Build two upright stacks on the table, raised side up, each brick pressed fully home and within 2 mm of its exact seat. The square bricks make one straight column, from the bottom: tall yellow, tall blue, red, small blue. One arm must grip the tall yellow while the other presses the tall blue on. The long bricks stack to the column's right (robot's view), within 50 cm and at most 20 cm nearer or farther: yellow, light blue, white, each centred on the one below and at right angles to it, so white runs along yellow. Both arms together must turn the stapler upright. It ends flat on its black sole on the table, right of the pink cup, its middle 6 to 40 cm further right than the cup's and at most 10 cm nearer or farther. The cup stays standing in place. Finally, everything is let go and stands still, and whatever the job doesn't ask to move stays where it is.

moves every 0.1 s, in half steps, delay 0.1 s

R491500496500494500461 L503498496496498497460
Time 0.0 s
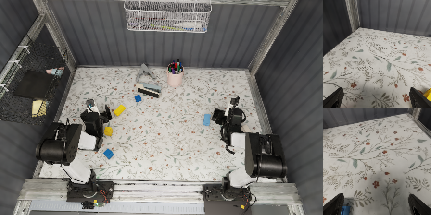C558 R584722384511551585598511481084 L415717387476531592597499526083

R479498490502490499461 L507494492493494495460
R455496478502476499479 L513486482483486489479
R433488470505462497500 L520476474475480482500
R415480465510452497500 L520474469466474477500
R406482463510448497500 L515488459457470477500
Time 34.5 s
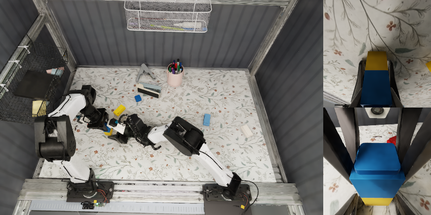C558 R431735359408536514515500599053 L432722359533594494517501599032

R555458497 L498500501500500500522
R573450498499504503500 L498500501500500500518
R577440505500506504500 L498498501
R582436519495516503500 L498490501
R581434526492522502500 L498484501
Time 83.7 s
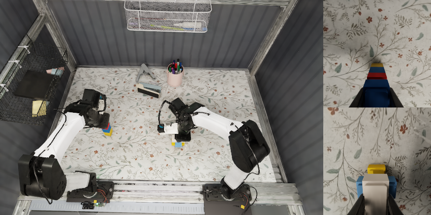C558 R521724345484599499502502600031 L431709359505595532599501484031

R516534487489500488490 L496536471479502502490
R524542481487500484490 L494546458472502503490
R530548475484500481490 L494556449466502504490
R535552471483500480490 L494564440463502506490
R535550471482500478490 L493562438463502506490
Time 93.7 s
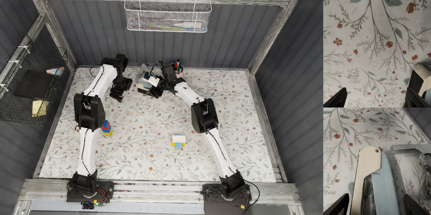C558 R480730429430563534533487593078 L449717406505600507539492592083

R499522498
R498522496
R498522496500500496465
R498520496500500496465
R500518496498500496481
R502518495496500497491
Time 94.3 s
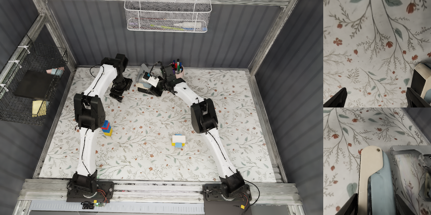C558 R480730430430563535533485593052 L449717406505600507539492592083

R502518495496500497491
R502518495496500497491
R502518495
R502516495
R499516485
R494518476493500499490
R485518449488500499490
R477520424481500498490
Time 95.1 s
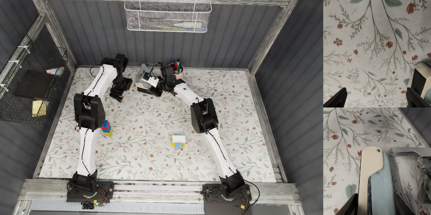C558 R479730430429560537533482592052 L449717406505600507539492592083

R467520400475500499490
R459522382467498501490
R468522404469498500490
R471524405469498500490
R476524405469500500490
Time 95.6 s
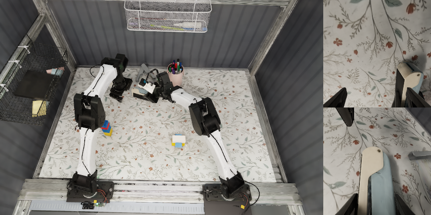C558 R473730418427559535533485593052 L449717406505600507539492592083

R500500500500500500490
R500500500
R500500509
R506502503
R508502503
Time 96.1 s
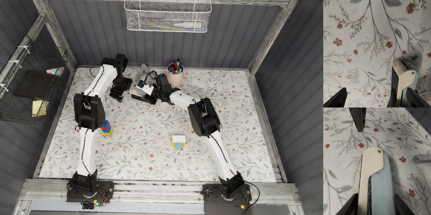C558 R472730417427558535533484593052 L449717406505600507539492592083

R508502503
R508502503496500497514
R508502503496500497508
R507502501
R505496502
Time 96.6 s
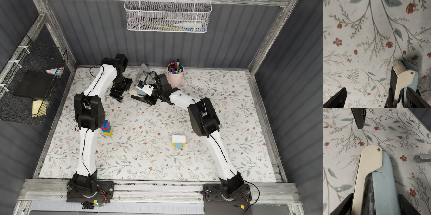C558 R472731417427559535532485593061 L449717406505600507539492592083

R506494503
R505494502
R503494501
R500496500498500501524
R502496499498500501524
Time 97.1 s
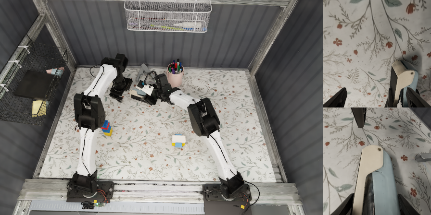C558 R472732416428561534532486594071 L449717406505600507539492592083

R499490503502500504514
R494476510507500505500
R494472510508500507500
R494472510508500507500
R499464507508500507500
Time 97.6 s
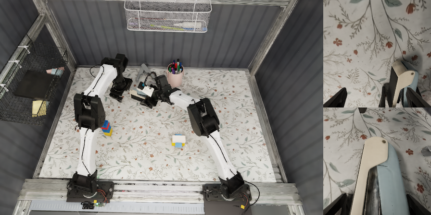C558 R473734415429562532532488594084 L449717406505600507539492592083

R505456504507500505500
R520434494
R529410487502500504500
R525408487
R524402481497500511481
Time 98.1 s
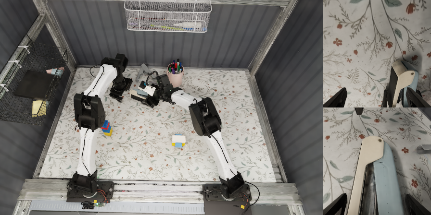C558 R476727416428561535534487593080 L449717406505600507539492592083

R526418468487500514481
R533448454470504520490
R537460449461506525500
R535464446455508530500 L506500503
R532460448454508533500 L511500508504498498500
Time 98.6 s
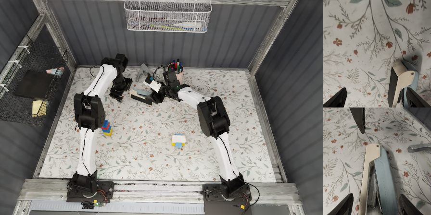C558 R483722410425559528538505592066 L449717407505600507539491592083

R525452449455508535500 L526500516505496497500
R522446451456508536500 L540504520507494496500
R522444451458508537500 L552504527512494496500
R524446450458508537500 L558504529513492495500
R524448451458508537500 L557502531513490495500
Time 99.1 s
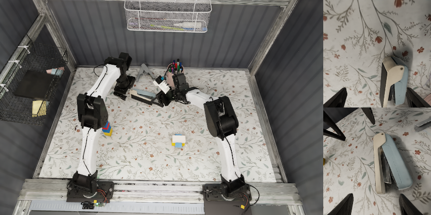C558 R490721401417553518542539582066 L456717410506599513537485592083

R523446452458506537500 L555500537515490494500
R524446454458506537500 L551502537515488494500
R524446451458506537500 L549504533513490495500
R524446451458506537500 L539504527511490494500
R525446453458508537500 L529502521509492495500
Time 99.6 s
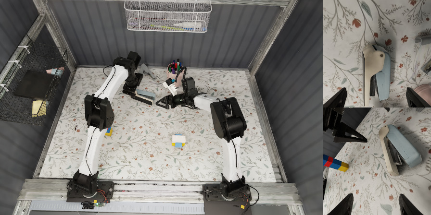C558 R497719393410541512539568562066 L466717417509597523531476592083

R526444455459508539500 L514502511504494498500
R526446455461506538500 L506500508
R527444457461506538500 L505502504
R525444458462506535500 L503506496
R525444458464506534500 L502508495
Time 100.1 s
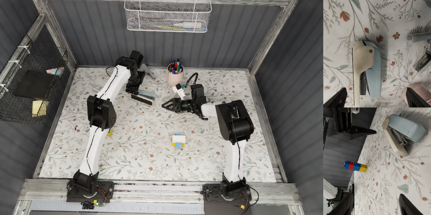C558 R503716385404526510528590534066 L467717419510596526528473592083

R523446461467504533500 L502508495
R518448470476504528500 L503506496
R515452477482502525500 L503506496
R513452477486502521500 L501504497
R512456480490500519500
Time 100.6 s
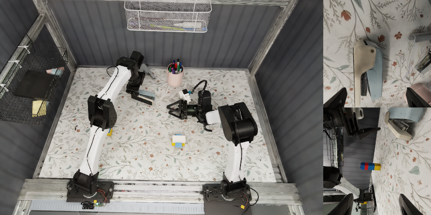C558 R507713380402514512515598513066 L468718418509597524529474592083

R512460480490500516500
R510464481494500514500 L498496501
R510468481493502513500
R510472481492502511500
R508474485497500508500
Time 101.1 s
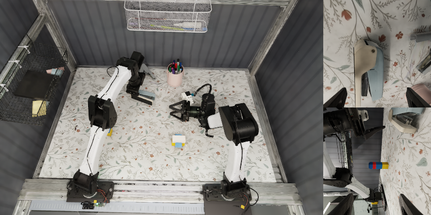C558 R509711377401508513508600503066 L468718418509597524529474592083

R503476489501500506500
R503478492505498504500
R500482491
R500484491
R501486493
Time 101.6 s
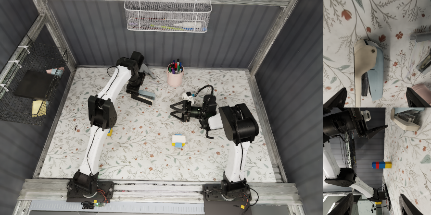C558 R510709377401506513506600502066 L468718418509597524529474592083

R501488493
R502488495
R501490497 L498496501
R500494500 L501496502
L501494502
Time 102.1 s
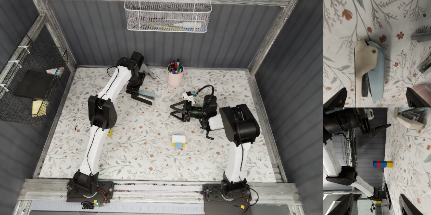C558 R510707376401505512505600504066 L468719418509597524529475592083

L501494502
L501494502
L501494502
L500494500
L500494500
L500494500
L500494500
L500494500
L500494500
L500496500
L500496500
L500496500
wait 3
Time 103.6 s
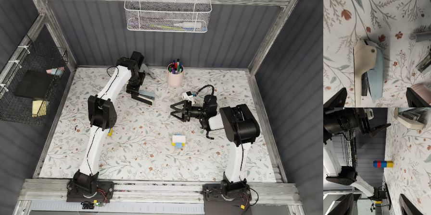C558 R510707376401505512505600503066 L468718419509597524529474592083

hold
L498508501500508500500
L498514501500516500500
L500536504500520500500
L506552508502522499500
L508566512501516497500
L508570516503512496500
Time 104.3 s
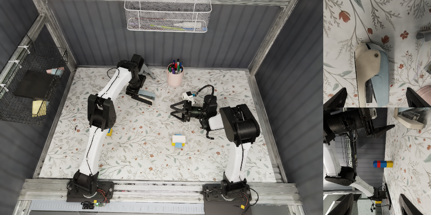C558 R510707376401505512505600503066 L467725417508597522537477590083

L509550518504508495500
L508540512502506495500
L507524510500504496500
L505520506
L504518503
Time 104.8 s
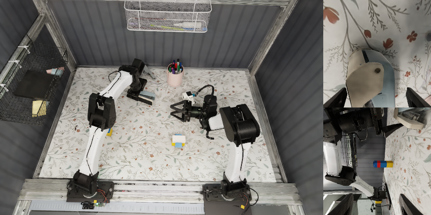C558 R510707376401505512505600503066 L468730419509597523538475589083

L504518503
L504520503
L504518503498502496487
L503518501497502499487
L502518499497502499492
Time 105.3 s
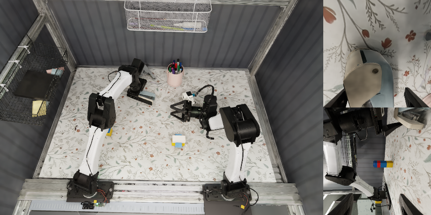C558 R510707376401505512505600503066 L468730419511596524539474588071

L502518499
L502516499
L500512500
L500508496500500500491
L501504493501500502491
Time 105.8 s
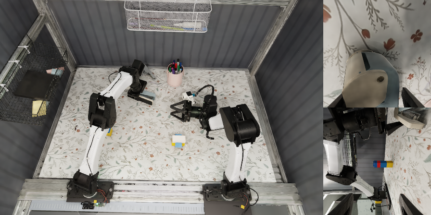C558 R510707376401505512505600503066 L469733419512597522539475588065

L496506484499500503489
L493504474496500505492
L484508456484500508491
L477512438473498514494
L473514431468498517493
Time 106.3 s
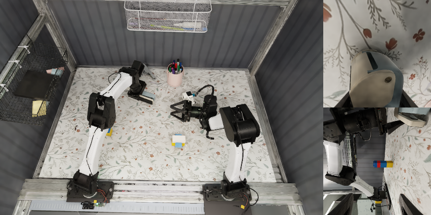C558 R510707376401505512505600503066 L468733417511597521540477589056

L473516426464498518495
L475516439470498516495
L481516454477498512495
L482516460481498512505
L483516464483498511500
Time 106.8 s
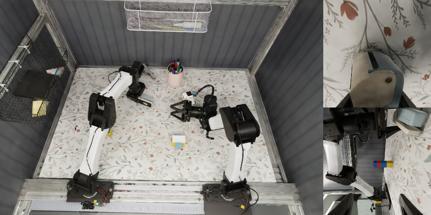C558 R510707376401505512505600503066 L467733413509599513540484590055

L484516465483498511500
L484516465485498510490
L483516468485498510490
L485516472487500509490
L485514472487500509490
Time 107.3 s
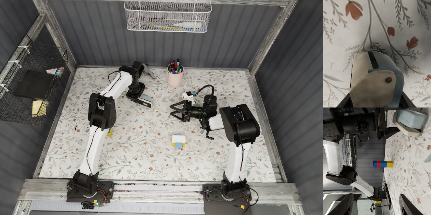C558 R510707376401505512505600503066 L466733412508599512540486591054

L487514475488500508490
L489516479490500507490
L492516480490500507490
L490506480492500506490
L490496480492500506490
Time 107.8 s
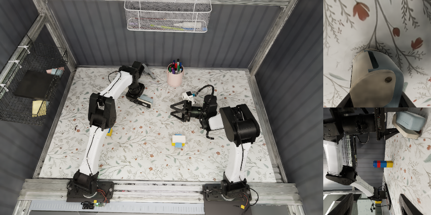C558 R510707376401505512505600503066 L465733411506599510540488591054

L507474465491510505490
L522450451493518504490
L542438442498528501490
L559424436502536499490
L569412437508540494490
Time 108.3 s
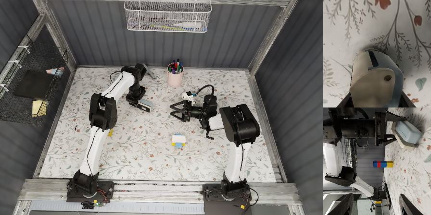C558 R510707376401505512505600503066 L467733401500600499548501588054

L560410467514530488490
L555398485521528485490
L554394495524526481490
L553396493524524481490
L552400491522522482490
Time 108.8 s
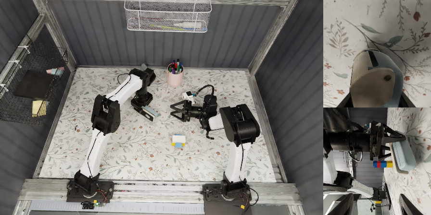C558 R510707376401505512505600503066 L475728390498600495563505577054

L552408491522520482490
L543416500521516480490
L537418506521514480490
L535420511521510480490
L537420510521510480490
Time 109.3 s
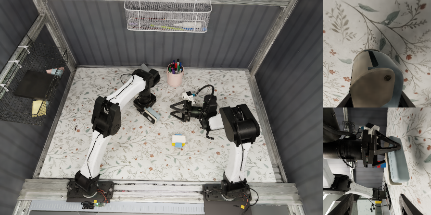C558 R510707376401505512505600503066 L479724386497600494570506571054

L540418508523510479490
L541416510525510478490
L539414511525510478490
L534420514523508479490
L531426516523506479490
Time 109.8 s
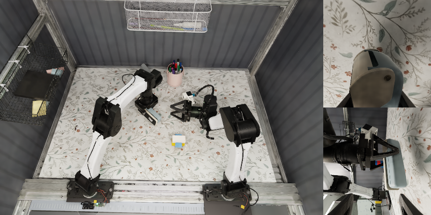C558 R510707376401505512505600503066 L481722383497600494573506568054

L528430519521504480490
L527430522522504477490
L527430522522504477490
L530430523522504477490
L527434522521502480490
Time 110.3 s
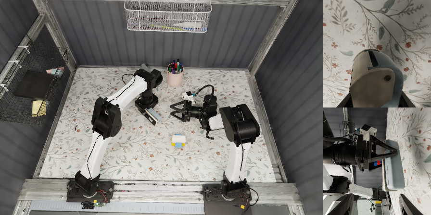C558 R510707376401505512505600503066 L482719384500600497574502567054

L524450519517502485490
L516468514512502489490
L513486511508500494490
L508496507
L504498503
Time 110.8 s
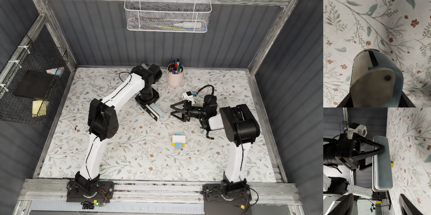C558 R510707376401505512505600503066 L484713386506600504575493566054

L501500502
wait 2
R475512499
R451524501503502501500
R428532504
R411538503
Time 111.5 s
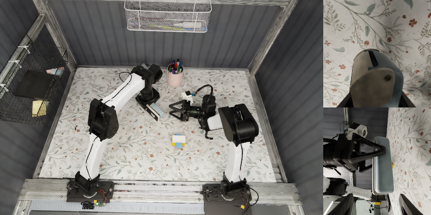C558 R503710376401505512505600506066 L485713386506600504575493566054

R430528504
R445514511
R455510512499506503500
R463512512498506501500
R468516503
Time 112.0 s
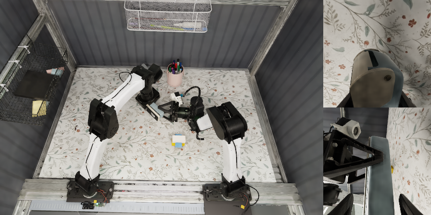C558 R492711377401504513505600507066 L485713386506600504574493567054

R479516499495502498487
R489516501495502498487
R493518499493500499493
R494520497493500499500
R493520495493500499500
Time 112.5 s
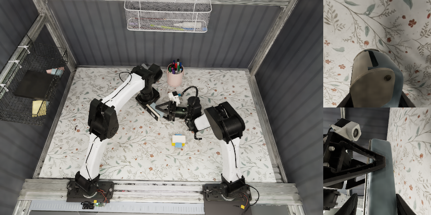C558 R491711378401504514505600508054 L485713386506600504574493567054

R493520495493498499500
R493516495495498498460
R495508496497498499460
R498504496498500501473
R498504496498500501472
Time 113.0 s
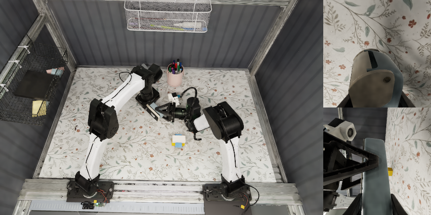C558 R491712378401504514505600506039 L484713386506600505574493567054

R499504498498500501472
hold
hold
R500502500502500495490 L503500501502502495490
R503500501506500490490 L504498503506500490490
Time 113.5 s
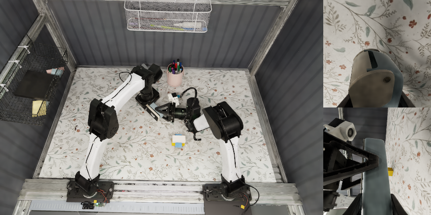C558 R491712378401504514505600505039 L484713386505600505574493567054

R507496505515500481490 L508494507515502481490
R510486511524500472490 L512482514525502474490
R515474515534500465490 L517468520534502465490
R519470519539502462490 L522464525539502462490
R522476520540504459490 L525470527540504459490
